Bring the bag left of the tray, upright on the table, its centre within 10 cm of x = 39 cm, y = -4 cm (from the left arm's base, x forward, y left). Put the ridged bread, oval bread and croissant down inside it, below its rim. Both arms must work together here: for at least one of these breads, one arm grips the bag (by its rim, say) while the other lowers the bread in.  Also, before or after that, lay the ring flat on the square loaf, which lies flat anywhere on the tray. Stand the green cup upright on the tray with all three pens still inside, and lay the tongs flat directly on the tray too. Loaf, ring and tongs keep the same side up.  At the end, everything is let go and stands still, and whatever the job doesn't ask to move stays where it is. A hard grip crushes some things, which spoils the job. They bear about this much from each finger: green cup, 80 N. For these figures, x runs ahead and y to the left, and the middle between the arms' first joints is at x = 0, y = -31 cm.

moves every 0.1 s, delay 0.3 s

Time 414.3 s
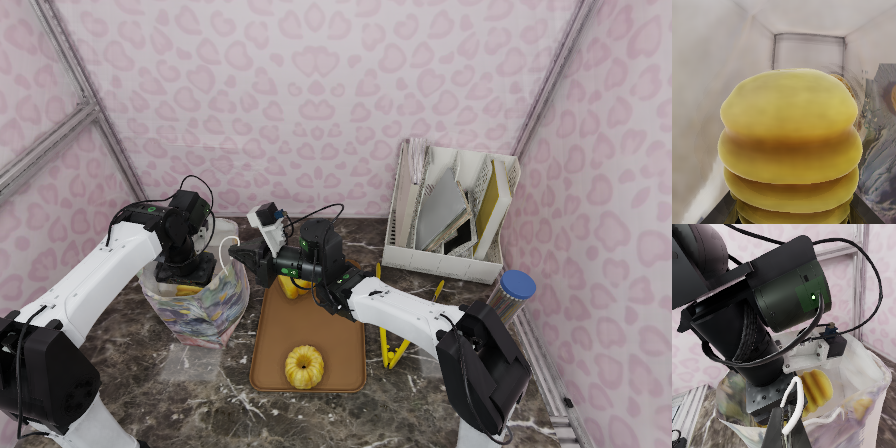C544 R448628360403505523523523594005 L423664362488597521599513495059

R500503501 L497534502499501504490
R500503501 L499527502499501504490
R500503500 L499520502499501503490
R500503500 L499515500498501503490
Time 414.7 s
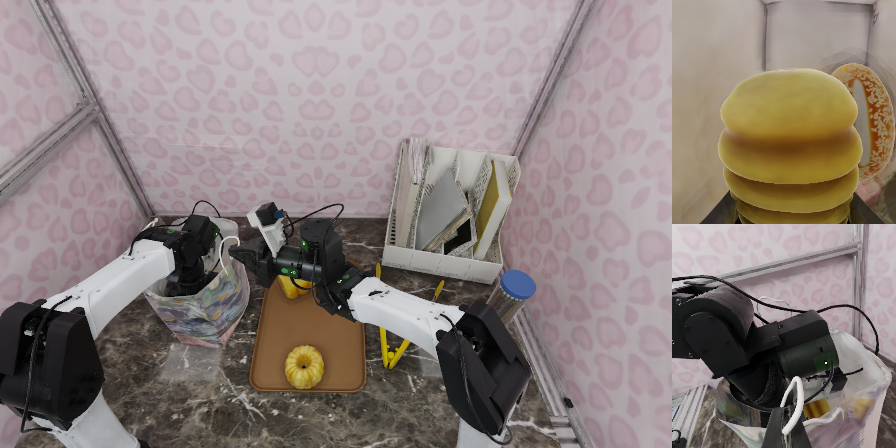C544 R448628360403504523524523594005 L422679361486597518599516495059

R500503500 L499513498498501503490
R500503499 L499513496497501503490
R500503499 L499513495496501503490
R500503499 L498512495496501503490
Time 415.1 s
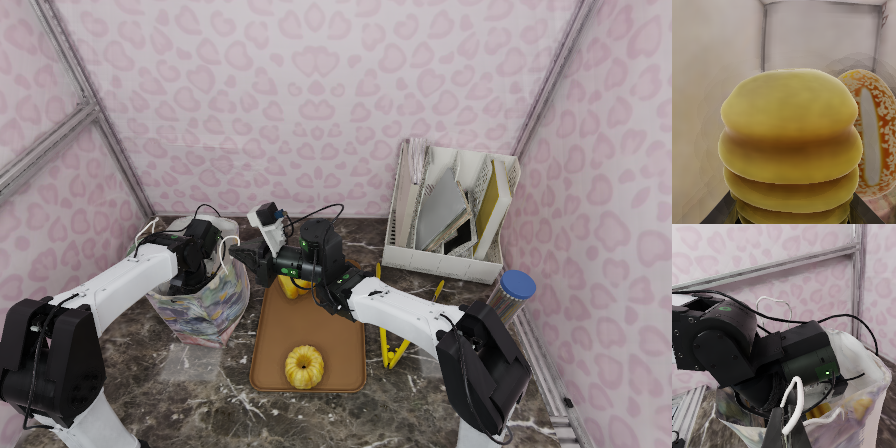C544 R448628360403504524524523594005 L422682363485597520599516495058

R500503500 L498511495497500502490
R500502500 L499507496
R500502499 L500502498
R500502500 L501500501
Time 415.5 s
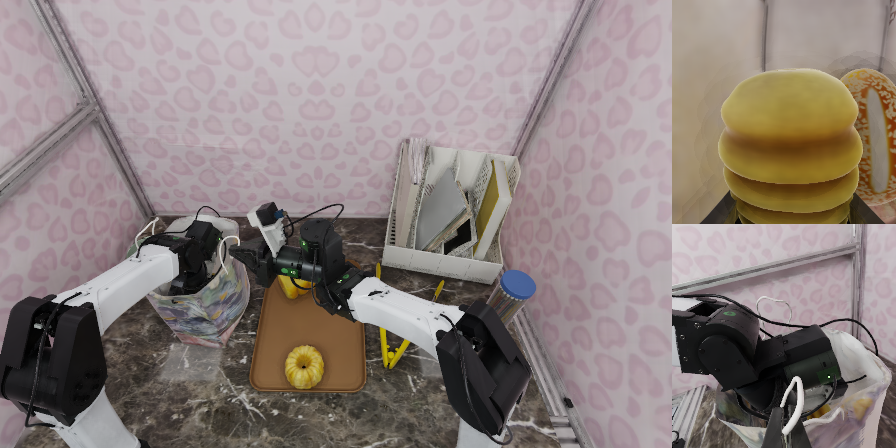C544 R448628360403504524524523594005 L422683363484597519598517495058

R500502500
R500502499
R500502499
R500502500
R500502500
L501500500500500500520
L501499500500500500519
L500499500500500500517
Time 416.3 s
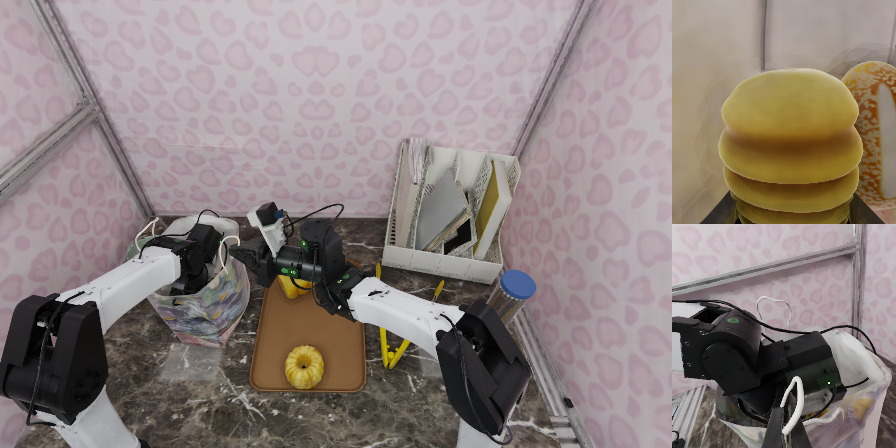C544 R448628360403505524524523594005 L421685362483597518598518495058

hold
hold
hold
L500487500
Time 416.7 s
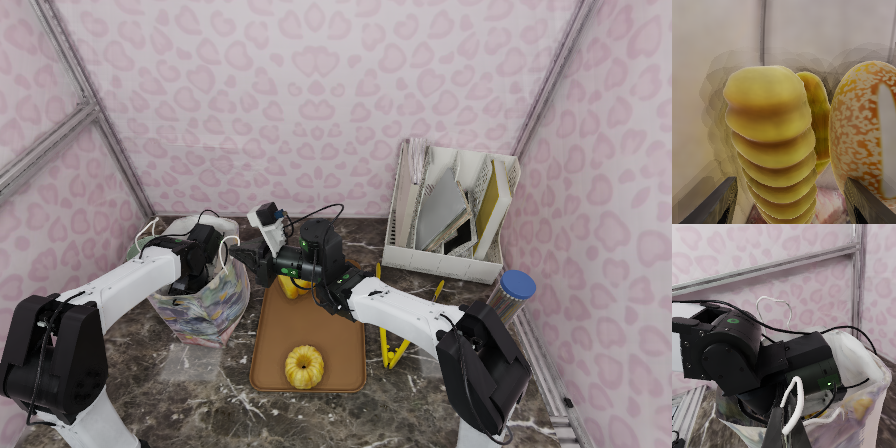C544 R448628360403505524524523594005 L421685362483597518598519494076

L501474500500501498500
L503451500501501496500
L505434498501501494500
L507424493502501494500
